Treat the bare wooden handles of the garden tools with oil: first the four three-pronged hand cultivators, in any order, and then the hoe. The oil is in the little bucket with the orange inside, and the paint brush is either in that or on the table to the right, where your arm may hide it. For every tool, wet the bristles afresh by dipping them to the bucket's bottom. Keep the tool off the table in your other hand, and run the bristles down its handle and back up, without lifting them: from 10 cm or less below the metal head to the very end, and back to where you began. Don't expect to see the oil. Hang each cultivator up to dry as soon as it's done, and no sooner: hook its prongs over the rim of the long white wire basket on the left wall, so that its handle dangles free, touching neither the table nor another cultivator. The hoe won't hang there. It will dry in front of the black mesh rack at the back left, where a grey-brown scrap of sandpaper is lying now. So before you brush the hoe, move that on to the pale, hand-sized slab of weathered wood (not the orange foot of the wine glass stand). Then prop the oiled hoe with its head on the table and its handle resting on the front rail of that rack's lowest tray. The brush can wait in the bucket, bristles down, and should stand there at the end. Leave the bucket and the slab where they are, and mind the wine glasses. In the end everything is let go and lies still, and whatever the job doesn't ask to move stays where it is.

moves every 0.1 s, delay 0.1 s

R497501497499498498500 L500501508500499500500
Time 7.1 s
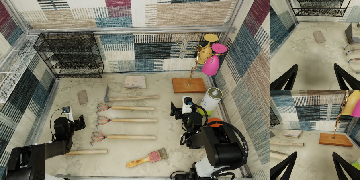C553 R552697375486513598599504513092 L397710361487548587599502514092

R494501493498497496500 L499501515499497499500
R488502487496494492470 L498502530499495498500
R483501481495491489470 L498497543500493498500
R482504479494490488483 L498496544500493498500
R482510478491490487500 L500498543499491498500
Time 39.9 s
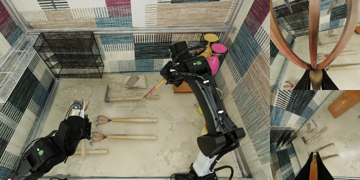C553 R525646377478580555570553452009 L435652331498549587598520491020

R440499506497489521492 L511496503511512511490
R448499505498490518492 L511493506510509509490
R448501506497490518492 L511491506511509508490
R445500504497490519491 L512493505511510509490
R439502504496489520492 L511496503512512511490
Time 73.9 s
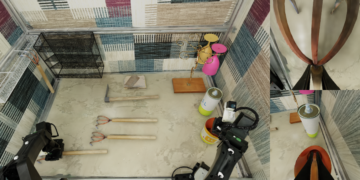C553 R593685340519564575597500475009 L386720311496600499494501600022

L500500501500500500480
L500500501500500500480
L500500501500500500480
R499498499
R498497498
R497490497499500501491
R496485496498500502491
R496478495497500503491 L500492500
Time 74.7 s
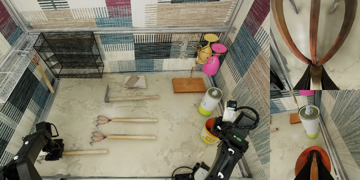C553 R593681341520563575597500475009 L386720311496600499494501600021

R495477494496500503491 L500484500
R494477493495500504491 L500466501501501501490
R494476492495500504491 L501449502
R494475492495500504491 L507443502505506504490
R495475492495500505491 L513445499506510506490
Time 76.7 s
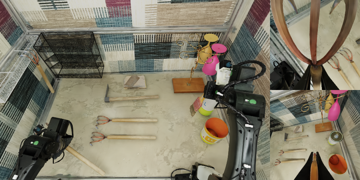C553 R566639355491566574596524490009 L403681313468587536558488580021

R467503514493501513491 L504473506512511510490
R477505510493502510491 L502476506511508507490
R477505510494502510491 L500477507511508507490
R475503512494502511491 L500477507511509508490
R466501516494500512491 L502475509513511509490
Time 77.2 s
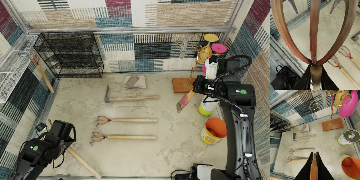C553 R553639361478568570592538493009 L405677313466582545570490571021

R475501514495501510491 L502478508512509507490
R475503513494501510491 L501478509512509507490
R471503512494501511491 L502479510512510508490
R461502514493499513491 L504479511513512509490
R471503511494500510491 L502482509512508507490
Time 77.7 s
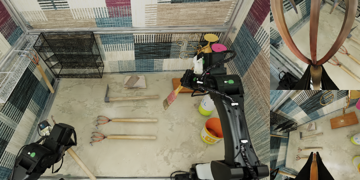C553 R539639366467569565587549493009 L408673314467576556581492558021

R472505512493501510491 L501482509512508508490
R469505511492501511491 L501480509512509508490
R460505513490499513491 L503479510513511509490
R470505510492500510491 L502481510512508507490
R471506511491500510491 L503480510513508507490
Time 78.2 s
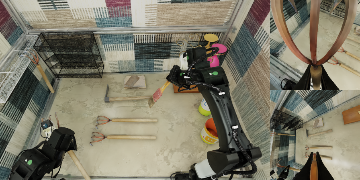C553 R525641372456569557580559490009 L409670315470569566589496546021

R468505510491500511491 L503479510513509507490
R460504512490499512491 L504477510514511508490
R469506508491499510491 L502478509513508506490
R469507509491499510491 L503478510513508506490
R467506509490500511491 L504477511514509507490
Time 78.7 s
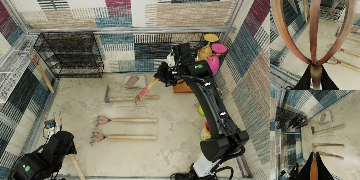C553 R513643376447569549573567485009 L411668316473562573594502533021

R459504512490498512491 L505476511515511508490
R468505509492499510491 L504477509514508505490
R468507509491499510491 L504475509514509505490
R467506509490499511491 L505474510514510506490
R458505512490498512491 L506473510515511507490
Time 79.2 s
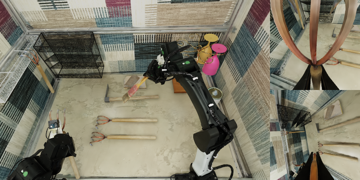C553 R499644380437565542564574480009 L413666317478555581598509520021

R468506509491498510491 L505475509513509504490
R467508504490497509491 L507474508514510504490
R466507500490496510491 L508474508515511505490
R459505500490495511491 L510474507515513505490
R455510493488493511491 L511474506515514505490
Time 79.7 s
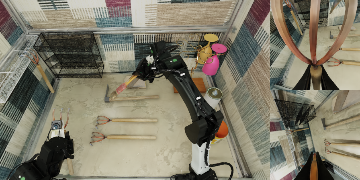C553 R484646383427560532555580475009 L414664318483548586598520508021

R456513488487492510491 L513474505516515505490
R458514483487492509491 L514474504516515506490
R471510487491494507491 L512475504515511503490
R471511487491494507491 L512474504515511503490
R469516486489493506491 L511473503516511502490
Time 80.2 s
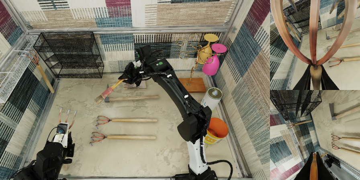C553 R469649378418554519548583471009 L417664317492541591595531494021

R463521484488491507491 L511473502516513503490
R469522486489493505491 L510473502515511501490
R469522485489492505491 L511472502515511502490
R468519485489492506491 L511472502516512502490
R463519483488491507491 L512471501517513503490
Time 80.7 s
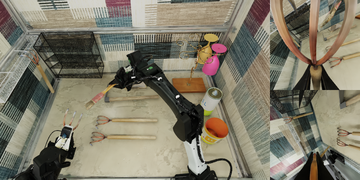C553 R456653373413548505544584468009 L420664316502536593590540483021

R470519486489493505491 L510471501516511501490
R470519485489492505491 L510469501517511501490
R469519484489492505491 L510468501517512502490
R464520482488491506491 L511468500518513503490
R471517485490492505491 L510467500517511501490
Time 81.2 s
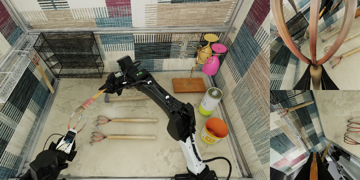C553 R443658367409541492541583463009 L422664316511533594583550473021

R470515484490492505491 L512466500518512501490
R469511485490492507491 L512465500519513502490
R464510484489491508491 L512464499520514503490
R471508486491492506491 L512464499519513501490
R474509485492492506491 L514462498520514502490
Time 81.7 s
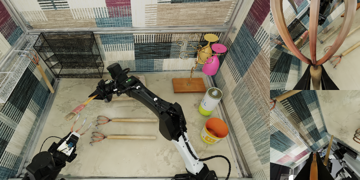C553 R429664361408532478539581457009 L423665315519530593574558466021

R479507486493492505491 L515461498520515502490
R481505487493492506491 L514461498521514502490
R482507488494492505491 L513460498521513501490
R486508489494493503491 L513460497520512501490
R492508490496493502491 L513459497521513502490
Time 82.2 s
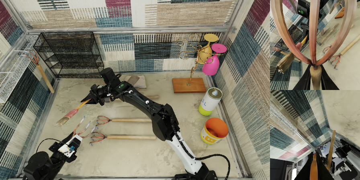C553 R421666356409524468537581455009 L426665315528529591567563459021

R497507491497493502491 L512458496522513503490
R501508491497492502491 L512458496523513503490
R501509491498492501491 L514458495523514504490
R501511492498493501491 L515459496522514503490
R502511493499494500491 L515458495523515505490
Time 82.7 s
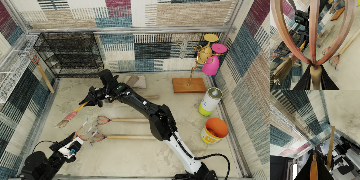C553 R421666353410521461538581456009 L427665314536527589559567456021

R504511493499494499491 L515458495524516506490
R503512494499495499491 L514460495523514506490
R502512496499496498491 L514461496522512505490
R502513497498498498491 L513463496520510503490
R502513498498498497491 L510464497519507502490
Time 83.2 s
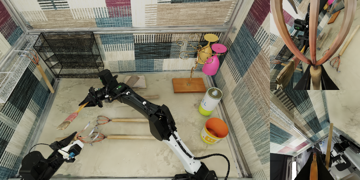C553 R421666352412519457538582458009 L429663313543524587553571454021

R502513498498498497491 L508464498518506501490
R502511498498499497491 L506465498518505501490
R501509499 L505466499517504501490
R501505500 L503470499515502501490
R500504500 L500475500512500500490
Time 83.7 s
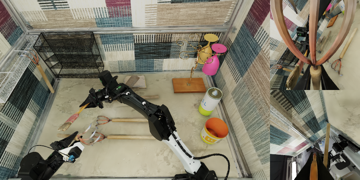C553 R421668351412520456540581457009 L431659313548518586550575457021

R500503500 L499481501509500500490
R500503500 L499486501506499500490
R500503500 L499491500504500500490
R500502500 L499495500
L499497500
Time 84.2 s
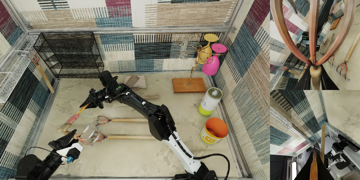C553 R422669351413521456541580457009 L431655313548511587550578463021

hold
hold
hold
R501501500
R502503499501499500491
R505507497503498499491
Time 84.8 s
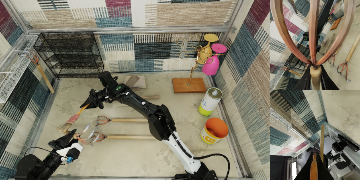C553 R422671351413521456542579456009 L431655313548510587550579463021

R508508495505497499491
R509510494505497498491
R510511493504497497491
R508507495504497498491
R507503496504498500491 L498497501
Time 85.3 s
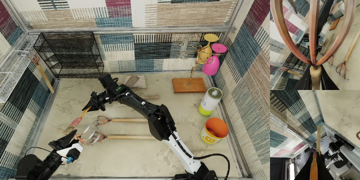C553 R424675349415525454546578458009 L432656312550513585549577460021

R502502501507501500491 L497494502503498500490
R499503506509504499491 L497493502503497500490
R494507513513509497491 L497493502503497500490
R489511520517515495491 L497493502503497500490
R484514524520519492491 L498492501504499500490
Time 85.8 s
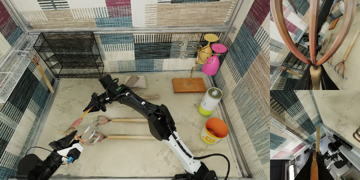C553 R423677351414529457547577458010 L431657313548514587550577460021

R481515525522521491491 L500492500504500500490
R481514524523522491491 L502492499504501500490
R480511524524523491491 L502492500504501500490
R482510524524523490491 L502493500504501501490
R485510523523524489491 L501494499503501501490
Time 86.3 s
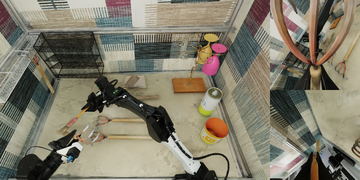C553 R416684357412545484548579461010 L430656313547513587551576461021

R489509519521524489491 L501495499503501502490
R491509516518524488491 L501496499503501502490
R496511508510523488491 L501497499502501502490
R501512502503521487491 L501497499
R506512498496518488491 L501498499
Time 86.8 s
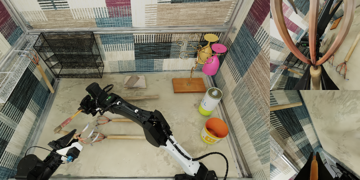C553 R411688360417554509547579461009 L431656313547512587551577462021

R510512495492515489491 L501498499
R511509494492509492491
R510506493493504494491
R511501490494496496491
R512498487493488499491
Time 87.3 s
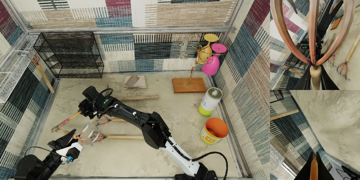C553 R411690359420559514545573449009 L431655313547511587550578463021

R517494486491482502491
R519491483489477504491 L499503501
R521488478489473506491 L498505502
R522485473488472507491 L497505502
R523482469488471509491 L497505503
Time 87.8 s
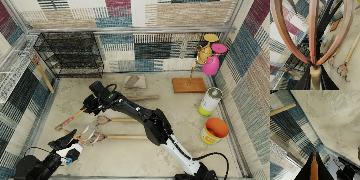C553 R416688359415553495548572449009 L432654312550510586550578462021

R523480466487471509491 L497505503
R525478463486471510491 L497505503
R526477460485471511491 L497505502
R524475461488472513491 L497504502
R522474463491473514491 L497504502
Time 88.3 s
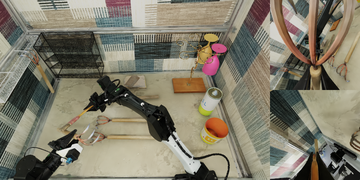C553 R422683356413540471550571450010 L432654312550510586549578462021

R516474469497477515491 L497503502
R511474475503480516491 L497503502
R506478478505484515491 L498502502
R504480480506486513491 L498501502
R504484481504488510491 L498501502
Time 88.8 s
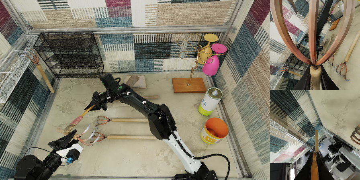C553 R425677353414529458547576456010 L431655312549511586549579462021

R504486482504489509491 L499501502
R504486482504489508491 L499501502
R504487483504490508491
R504487483503490508491
R503490484503491507491
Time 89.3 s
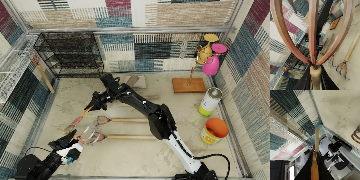C553 R425676352414528456547578458010 L431655312549512586549579462021

R503491486503492506491
R502492488503494505491 L500498500
R501493489503494505491 L500497500
R501493490504495505491 L500497500
R501493490504495505491 L500497500
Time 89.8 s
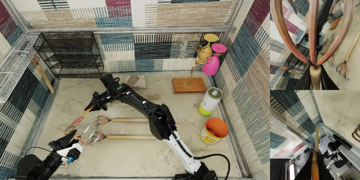C553 R425676351415526454547578458010 L431656313549512587549578462021

R501493490504495505491 L500498500
R501493490504495505491 L500497500
R501493490504495505491 L500497500
R501493490504495505491 L500498500
R501493491504495505491 L500497500
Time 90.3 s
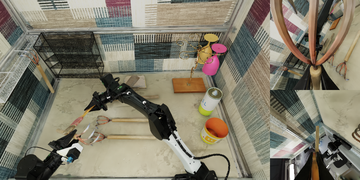C553 R425676351415526454547578458010 L431656313549512586550578461021

R501493491503495505491 L500497500
R501493491503495505491 L500497500
R501493491504495505491 L500497500
R501494491504496504491 L500497500
R501494491504496504491 L500497500
R500494491504496504491 L500497500
R500494491504496504491 L500497500
R499491492502496504491 L500497500
R497488493501497505491 L500497500
R491481498499501505491 L500497500
R484475504497505505491 L500497499
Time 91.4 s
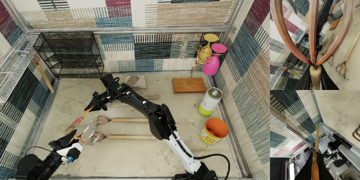C553 R425674350415525453546579458010 L431655313548511587550578462021

R484474512498511502491
R487475520499517499491 L505504497498503500490
R503475528502521494491 L505509499497504499490
R519473536505525491491 L503511502497502498490
R528470538506525490491 L502512503497502497490
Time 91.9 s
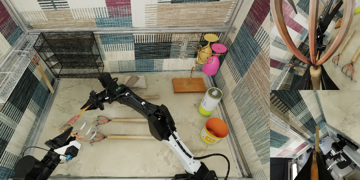C553 R422672351413524457544577454010 L428651314543506590552580470021

R537467540507525489491 L497513509498498496490
R543471544508525488491 L491517516498495494490
R547478543507524486491 L488522521497493492490
R537485535505521488491 L491525518494495493490
R537486533505520488491 L490523518495494492490
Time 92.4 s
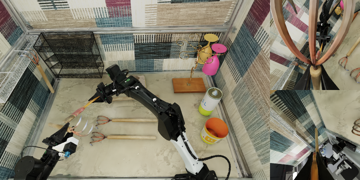C553 R436663359411537475545575451009 L424649319534497594557580482021

R540484533506520487491 L488520519497493491490
R546480535507522486491 L485520523498490490490
R540476533507520489491 L489522519496493492490
R544471531510519490491 L487520520497492492490
R547470527512518489491 L487518520499492491490
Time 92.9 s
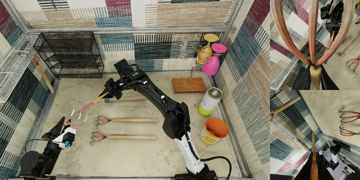C553 R447662365414550485549570448009 L418649326519491598564576494021

R553472526513518488491 L485518523500491490490
R543475524511516490491 L491521518498494492490
R546476520513514490491 L491519517499494492490
R549479515514512490491 L489515517501493492490
R556481511516511488491 L486515521502491491490
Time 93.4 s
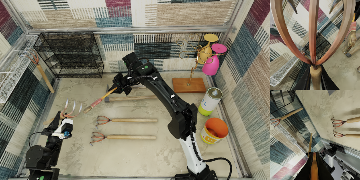C553 R460658367419559495554570453009 L412648334503484599570571509021

R548483512514511490491 L491519516499494493490
R548484512515511490491 L491518515500494493490
R550489511515510489491 L490516515502493492490
R556492510516510487491 L487514519503492491490
R548490513514510489491 L492516515501495493490
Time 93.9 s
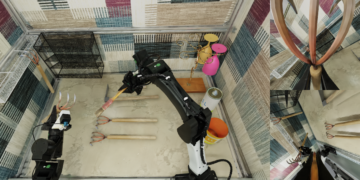C553 R475654364425566504560571463009 L405648342486478597572564525021

R549487511515510489491 L491517514500494493490
R551489510516509488491 L489513513502493493490
R558491508517509486491 L487510517504492492490
R549491510514510488491 L492511514502495493490
R550490509515509488491 L491505514504495493490
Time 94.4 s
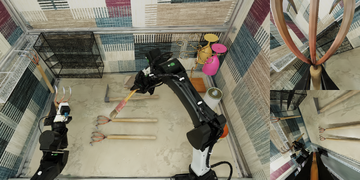C553 R489650362431571514567570475009 L399654350470479593572559536021

R552491508515509487491 L490497514506494493490
R559493507516509486491 L488497520507492492490
R550492509514510488491 L492502515503495494490
R550491507514509488491 L492504515503495494490
R552492507515509487491 L490504516503494494490
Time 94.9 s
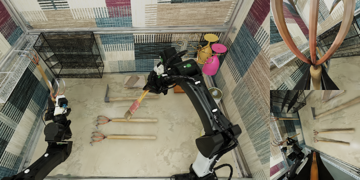C553 R503646360438574524574566487009 L393651356455473585569550552021

R559493506516509486491 L488506522503493493490
R551493507513510488491 L492509518501496494490
R550491505513510488491 L492510517501495494490
R552493504513510487491 L490509519501494494490
R559496503514511485491 L487510524501492493490
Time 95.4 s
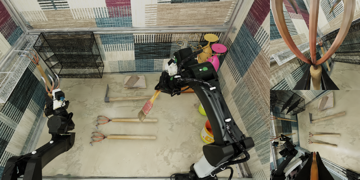C553 R516644358444576533579561496009 L388649362442469576564540565021

R550495504512511487491 L492512520498496495490
R550495501511512486491 L490513519498495495490
R552496500510514485491 L488513521498494495490
R561499498510516484491 L485513527498493494490
R552499500509516486491 L489516523496496496490
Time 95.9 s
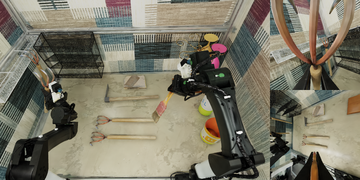C553 R532643355455577544587550501009 L382647370428468562555527579021

R552498498509516486491 L488516522495495495490
R553498498509516485491 L487516524496494495490
R562499497509518483491 L484515530496493495490
R552498499508517486491 L488517526494496496490
R552497497508516485491 L487518525493495496490
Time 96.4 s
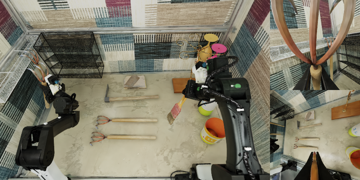C553 R547642351469578555592538499009 L376647376417470548545515588021

R554497496508516485491 L486516526493494496490
R562497495509518484491 L484515532494493495490
R552497496508516486491 L487517528492496497490
R551495495509515485491 L487518528490496497490
R553494496510515485491 L486518530490495497490
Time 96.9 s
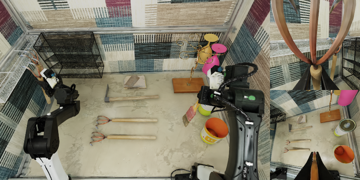C553 R559643346481577561596528495009 L371646381410473534534504594021

R562493495511517483491 L483516535491493496490
R550492498510515486491 L487517532488496497490
R546491498510513487491 L487518530486496498490
R544491499510512488491 L488517528484497498490
R546491498510513488491 L488515531484497499490
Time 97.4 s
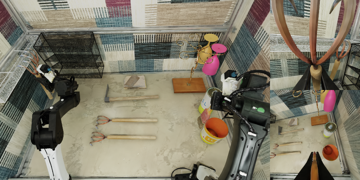C553 R575643342498573568598514488009 L365645387404480518520490598021

R541490498509512489491 L489516530482498500490
R535489499508511490491 L491516528482500500490
R529490500507510492491 L493516526480502501490
R527491500506511493491 L494514525480502502490
R527492500506511494491 L495512525481503503490
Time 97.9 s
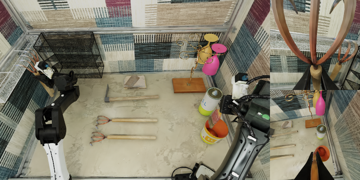C553 R582643340505569572599507486009 L363646390402484510512487598021

R527491499506512494491 L495513525481503503490
R527492499505512494491 L495513525481503503490
R527491499505512494491 L494511525481503503490
R527492498505512494491 L494510525481503503490
R525492498505512495491 L495510523480504504490
